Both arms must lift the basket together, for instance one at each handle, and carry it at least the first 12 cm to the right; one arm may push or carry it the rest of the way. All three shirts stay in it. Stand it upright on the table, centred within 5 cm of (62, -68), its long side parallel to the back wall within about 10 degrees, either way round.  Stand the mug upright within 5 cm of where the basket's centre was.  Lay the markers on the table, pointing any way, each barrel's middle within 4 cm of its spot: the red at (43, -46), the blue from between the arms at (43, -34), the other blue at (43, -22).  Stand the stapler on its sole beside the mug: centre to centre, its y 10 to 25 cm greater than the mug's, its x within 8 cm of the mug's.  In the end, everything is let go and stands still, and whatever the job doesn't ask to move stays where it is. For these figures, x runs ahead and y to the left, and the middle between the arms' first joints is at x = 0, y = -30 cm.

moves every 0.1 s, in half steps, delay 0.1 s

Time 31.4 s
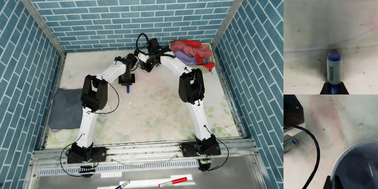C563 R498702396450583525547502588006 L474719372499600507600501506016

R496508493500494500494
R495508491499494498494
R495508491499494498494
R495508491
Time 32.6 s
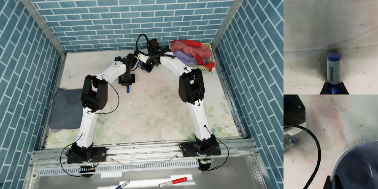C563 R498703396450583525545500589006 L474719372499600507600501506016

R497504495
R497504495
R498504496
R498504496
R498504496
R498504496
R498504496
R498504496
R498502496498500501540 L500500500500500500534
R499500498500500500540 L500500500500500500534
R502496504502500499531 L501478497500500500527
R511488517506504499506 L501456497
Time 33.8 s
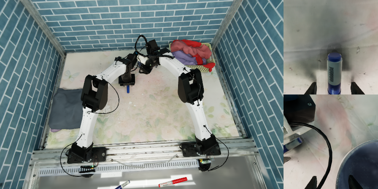C563 R496704394449584521544504590044 L474719372499600507600501506048

R528466519511506499500 L502420481499504503500
R540448520513506500500 L503392462497506504500
R552424514513506500500 L507392409492516511500
R561396509516506501500 L510390365488524517500
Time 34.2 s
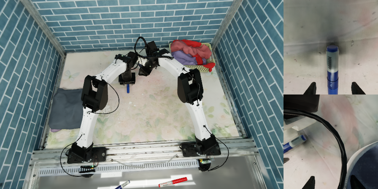C563 R496706391449585517542507590049 L475714370497600505600503504050

R572378501515508499500 L509398332488530520500
R580370498515512499500 L505416320486532521500
R594382481512522496500 L495436318485532519500
R604400463505532493500 L489448324487532518500
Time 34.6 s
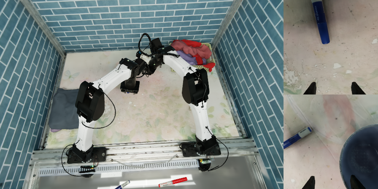C563 R501699388450585515544510589049 L479702349490600500599510489050

R625420441498548487500 L487454325490532516500
R637430435498562483500 L488456327493532513500
R649442426499574480500 L485460326495530512500
R655448425501580479500 L482464328494530510500
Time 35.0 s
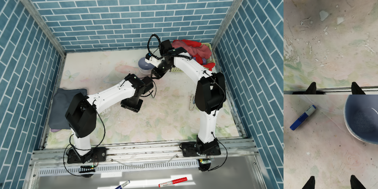C563 R518691372458590514561516578049 L481697317481598496592517464050

R657458425503584480500 L475468328495528507500
R656466423506586481500 L473472328494528505500
R656476418508588480500 L469474325492528502500
R655480417511588481500 L469478325490526498500
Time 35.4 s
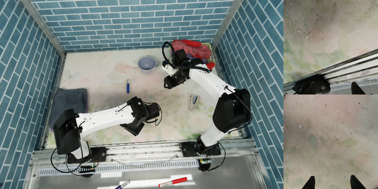C563 R538689353473595518586515549049 L481693289478597500581519444050

R653488417512588480500 L463484326489526497500
R652496416514590479500 L457488327488524495500
R645508424514586479500 L453492329487524493500
R638518432516582478500 L455496332486522489500
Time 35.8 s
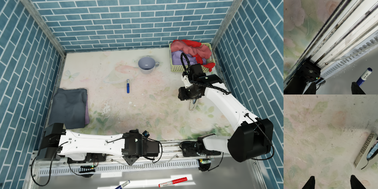C563 R557690335487596524599510511049 L479692260481598502565514425050

R612534468516564478500 L461504345486520487500
R588546496515548481500 L466512358486516485500
R563540526516530483500 L473532395486506487500
R547528543521520485500 L482546424488500490500
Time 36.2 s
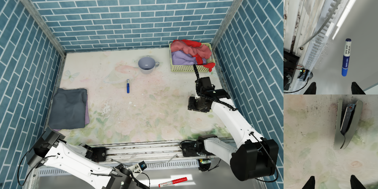C563 R570699324499598522598505483049 L473693234488599500549506413050

R536506549524512486500 L488550459490494494500
R533492544524510486500 L495546478493492495500
R532482537522508486500 L496530488495492498500
R533482530520508486500 L496516493496494500500
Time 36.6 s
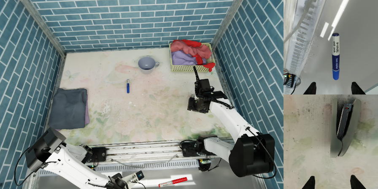C563 R571703326501597524598504480049 L471701228492600498548502412050

R533484526518508486500 L495506496
R533484526516508487500 L490504498
R529484521514508488500 L487502502
R522486516511504490500 L486502503
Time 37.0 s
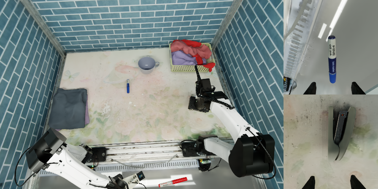C563 R573703328503596526598503478049 L473702227494600496549500413050

R512490510508502494500 L486502503
R506496504 L490498503
L495496503
L496494502
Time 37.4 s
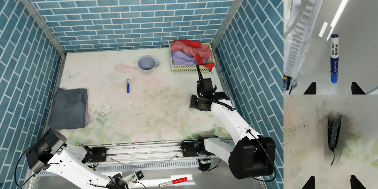C563 R575701330507595532597501476049 L471703227492600496550501413050

L496496502
L496496502
hold
hold
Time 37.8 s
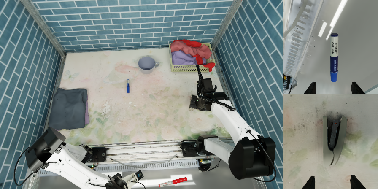C563 R575701330507595532597500476049 L471702227492600496550500414050

hold
hold
hold
R501514506498500501520 L497516495
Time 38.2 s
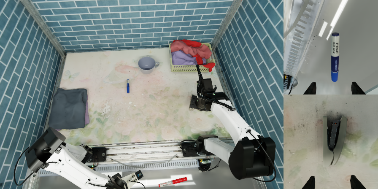C563 R575701330507595532597500476049 L471702227492600496550501414050

R505530513498500501520 L492530488
R506552521498500501511 L491554487
R506566529 L497568486
R501562533 L506572486
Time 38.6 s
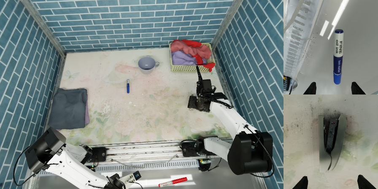C563 R577705330508595530597499475069 L468705227491600497549502413050

R499554538508498503500 L512570483
R498538539510498502500 L516556483496498493500
R496530536508498503500 L516544483496498493500
R496516527508498503500 L517528485497498495500
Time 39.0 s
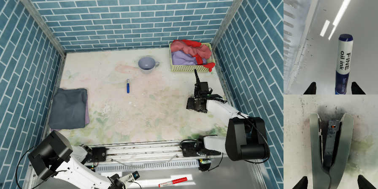C563 R578716333509596528597498476069 L466716227490599498550503413050

R496508518506498504500 L514518488
R497502511 L512512492
R495502507 L508510494
R494502505 L506508495
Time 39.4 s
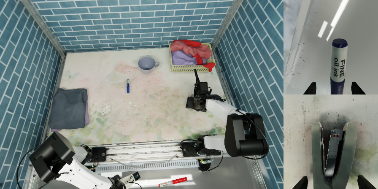C563 R578718335508595531597499476069 L468718226492600497551501414050

R495502503 L504508495
R495502503 L504508495
R496502502 L504504498
hold
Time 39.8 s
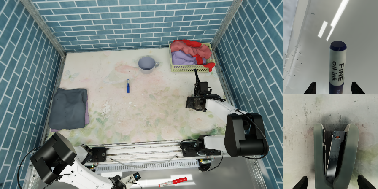C563 R578718336507595532597500476069 L468719225491600497551502414050

hold
hold
hold
R499498503500500500460 L500498500497502499460
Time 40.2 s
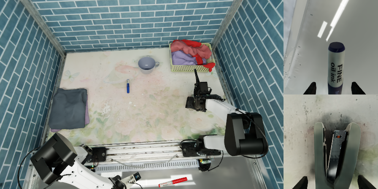C563 R577718336507595531597501476069 L468719225492600497551501414050

R499498503500500500460 L500498500497502499460
R501498502500500500460 L500500500500502500469
R501498502502500499465 L500500500500500500483
R501498502502500499466 L501500502500500500484
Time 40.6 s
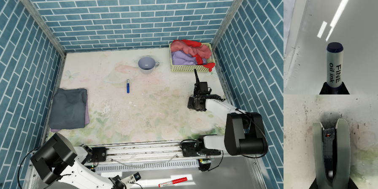C563 R577718336507595531597501476035 L468719225492600496551501414017

R499498503502500499466 L500500500500500500484
L500500500
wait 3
R503482501 L500480500
R503464501 L500462500
R501436502502498499490 L504432512500496500490
R498412505504496498490 L509408518500494500490
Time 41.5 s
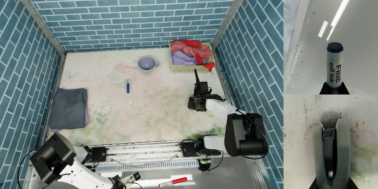C563 R577718335507595530597500476035 L468719225491600497551502414017

R478406514512472494490 L523410562505476504490
R459414512519450488490 L530428608510460511490
R442436514524430481490 L535452648514446515490
R435448522528420477490 L535464662515444517490
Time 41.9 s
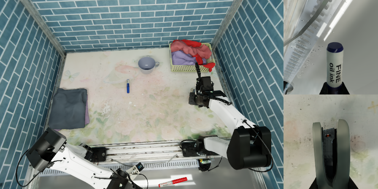C563 R574703339504592540600500490035 L474706235492600495565501424017

R430456534535416476490 L541470663514444511490
R426460540541414475490 L543476664513446509490
R422464542544414476490 L541482665513448507490
R421462543546414476490 L541484665511448503490
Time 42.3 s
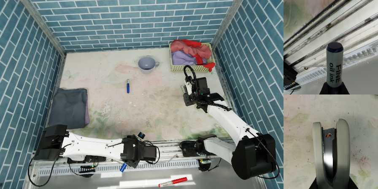C563 R563698342495585552594487530035 L483702262489599496588507452017

R422460542547420478490 L540486666509448500490
R424458541548426480490 L538488667508446498490
R430458535545436484490 L535492666509446495490
R438458532543446487490 L535494666508446494490
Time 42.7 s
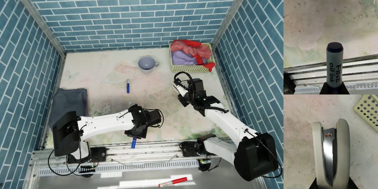C563 R555696345485578561577471557035 L489700286492600495598507480017

R448464526536456491490 L533496667508446489490
R457470522529464494490 L534496669508444485490
R468476516521476498490 L534498669509442482490
R475482513516484501490 L537498670509440478490
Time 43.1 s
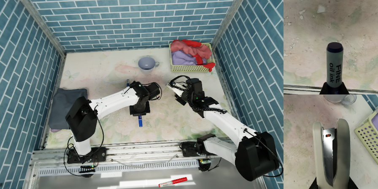C563 R548692349475570567559456568035 L495700317499600497599501514017

R479486508511490503490 L540502671509440473490
R483490506509492504490 L539506669508440471490
R485490505507494505490 L537510661508442471490
R485490505507494505490 L536510654510444470490
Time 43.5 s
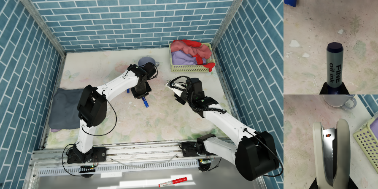C563 R547691349473568568556454568035 L499701342510599502591490540017

R487490505506496504490 L531514637510448470490
R490494503 L530516629510452470490
R496496502 L526532604510460475490
L523546585509468478490
